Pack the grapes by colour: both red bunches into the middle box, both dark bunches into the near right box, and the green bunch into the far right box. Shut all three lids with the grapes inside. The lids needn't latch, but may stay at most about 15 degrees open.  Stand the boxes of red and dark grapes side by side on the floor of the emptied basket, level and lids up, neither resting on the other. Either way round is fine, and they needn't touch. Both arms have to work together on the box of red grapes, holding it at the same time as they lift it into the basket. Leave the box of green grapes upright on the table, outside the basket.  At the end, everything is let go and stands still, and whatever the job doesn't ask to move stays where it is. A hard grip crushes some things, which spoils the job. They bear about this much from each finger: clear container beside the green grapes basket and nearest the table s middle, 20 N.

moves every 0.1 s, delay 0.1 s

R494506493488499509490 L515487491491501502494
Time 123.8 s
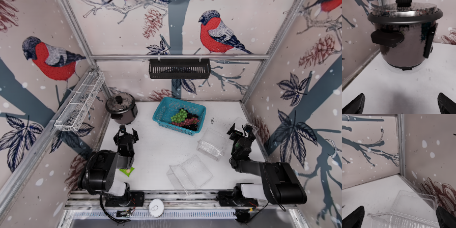C550 R606675370544501590590506456091 L423693378464527589593508536090

R487512485476499518490 L530474483481502503494
R481513479467498526486 L543471475473504505490
R480527475459499529490 L543485469465503508493
R480554469447499531485 L542522455451504512488
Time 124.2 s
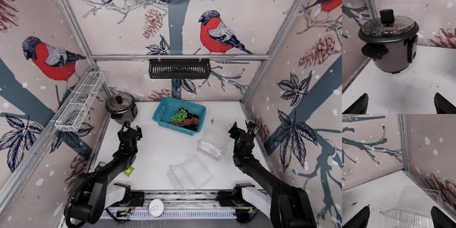C550 R603668368540515590589515457075 L436679376471532590596510528080

R476562461442498533490 L542539446443505516491
R474555455442499534486 L543533441444507517487
R473548452444500534490 L543523441447509517492
R474546449446501533485 L539518440450511516488
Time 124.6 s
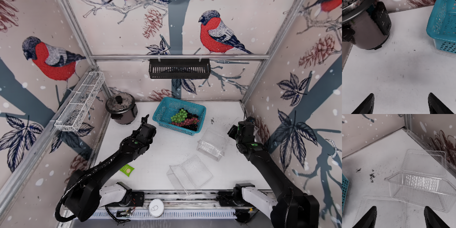C550 R596676364526563573586520452057 L457683366477566571596528504064

R474540448448501532490 L536515440451513514492
R472532449450500531486 L538512440452516510488
R471524451452500531490 L541508442453518507492
R469519452452499531485 L544506442454521504488
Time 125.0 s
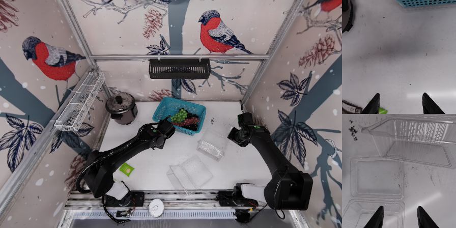C550 R591686356502594533579518442039 L475686352479589541590534473049

R469515452453499530490 L546504443454523502492
R476507461466499522495 L545504444456523500489
R483500470479498514500 L543504445458523499493
R489493478490499508500 L540515447460522497490
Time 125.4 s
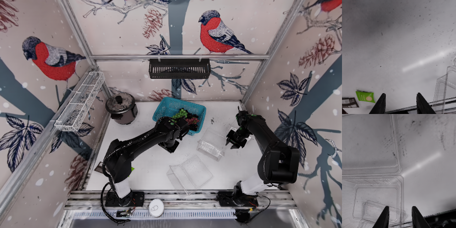C550 R585692348479598495575513435027 L493688340486599509581517443034

R494492486494499505500 L539525449461521495493
R496493490496499504500 L523520461471515497500
R497494491496499503500 L510509473481509498500
R498496493497500502500 L501496483490504499500
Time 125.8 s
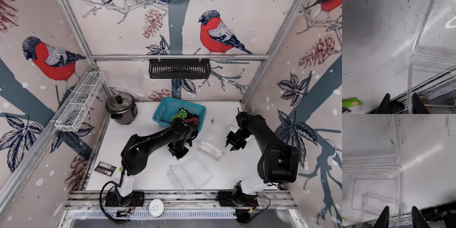C550 R584691345475596490575513435027 L505695329488597481569494428026

R499498495 L497492488493502500500
R500499497 L496493490495501501500
L495493491495501502500
L495494493496501502500
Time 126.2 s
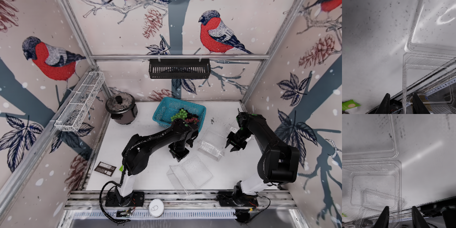C550 R583690344473596488575512435027 L506695327490597476567489427026

L496496495497501502500
L497498497
L498500498
hold
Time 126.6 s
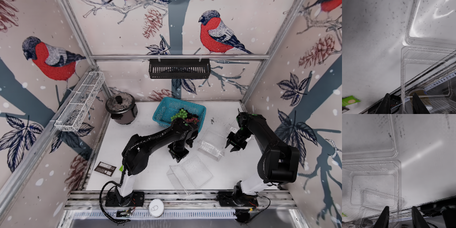C550 R583690343473596487575512435027 L505694326488596474567488426026

hold
L501502501
L501502501
L501502501
L501502501
L501502501
L501502501
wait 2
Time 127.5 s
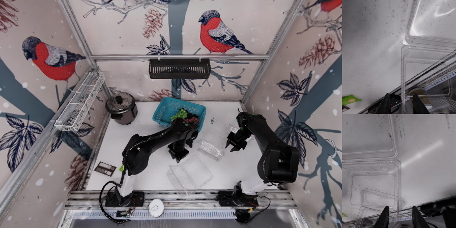C550 R583690343473596487575512435027 L505694326487595473567488426026

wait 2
L500513495
L499527490500501500500
L497533487
L497530489
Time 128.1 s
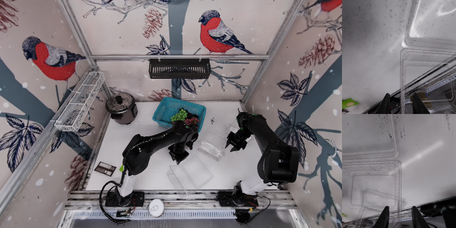C550 R583690344473596488575513435027 L504699324486595473566488425026

R494513497499500500500 L500523494
R489526494498501501500 L500520495501499497500
R486533492497501501495 L499519495
R486533492498501501495 L499518494
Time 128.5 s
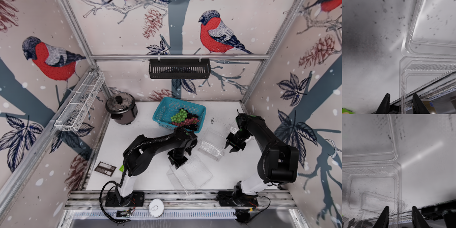C550 R583694343473596487574512434026 L503708321485595472565489425026

R487528497 L499512495
R489527498 L500505497
R489525498 L501500498501498499480
R489526497 L499499497500498500480
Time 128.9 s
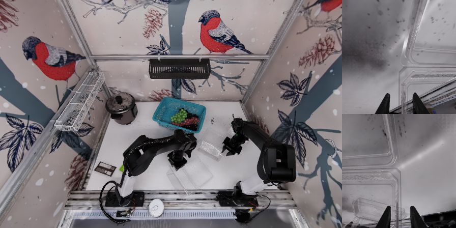C550 R580702341473596487574512434023 L503712320486595473564488424021

R491520496 L498499497500498500491
R493514496 L497499497
R495509497497500501483 L483499504
R495508495496500501483 L469499511500498500500
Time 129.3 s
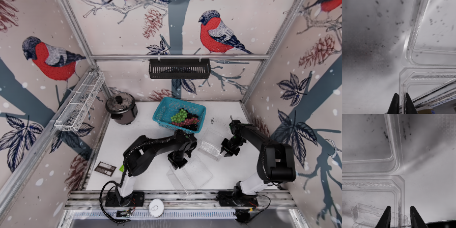C550 R579705342473596490574514434018 L504712320487595473565488425006

R495508493495500502493 L458499517500495500507
R495508493496500502500 L455499525500493500500
R488508485496503501500 L456498527502491500500
R481508477496505501500 L458498527502490500500
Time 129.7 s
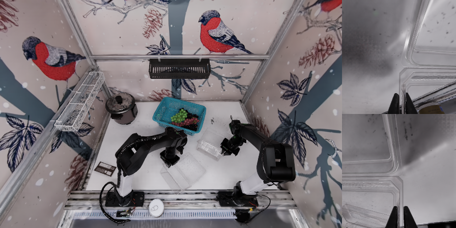C550 R578706342473596490574514434006 L492712324489595469572486432006

R477507469496509501506 L457497526503487500500
R477507464495512500500 L457497526503483500500
R481507462494516499500 L457497523503479500500
R483507461494518499500 L457497522503476500500
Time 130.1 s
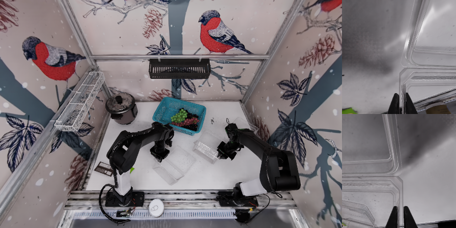C550 R571706336470595494569517429006 L479712332495595468583486446006

R486506461494521499500 L461497518503472501500
R487506461493523498500 L464497515502470501500
R488506461493525498500 L470497511502468500500
R489505462493526497500 L474497508502467500500
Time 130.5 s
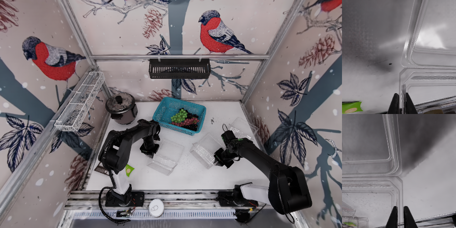C550 R563706326467594499556519419006 L466712338503595468596488473006

R491505463493528497500 L478497507502466500500
R492505465494529497500 L482497507502466500500
R499505477495523496500 L486496507500465499500
R505505488496517495500 L488496506499465499500
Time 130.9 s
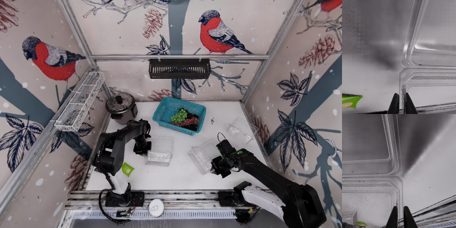C550 R557706315465594503539517410006 L459712340513595472599489507006

R509505497497512495514 L492495506496465498500
R510505499498508495506 L494494505493466497500
R509504499499505495511 L497493505490466495500
R507502500500503496506 L499492505488466494500
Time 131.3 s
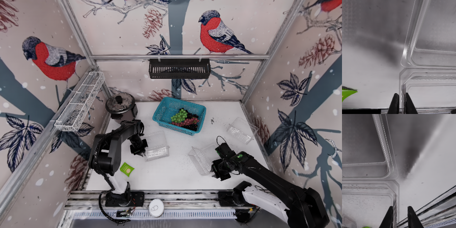C550 R557707313467595502529512405016 L456711342523594474591489540006

R511485500501502497506 L501491505485468492500
R514468499 L503492506483469490500
R518446500 L504492505481470487500
R520434499502498500500 L505491503480470486500
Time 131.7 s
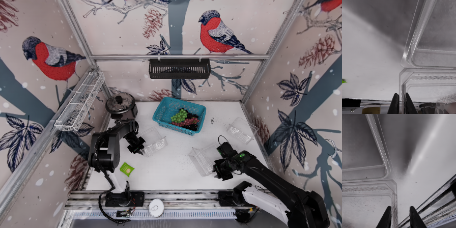C550 R560703313470595503525511404021 L456710344538588473573489568006

R519438495501494500505 L505491500485479489500
R517447491499491499505 L505492499490487493500
R505460500502481498507 L506496495501492503500
R494467513506473497505 L506501493509493512500
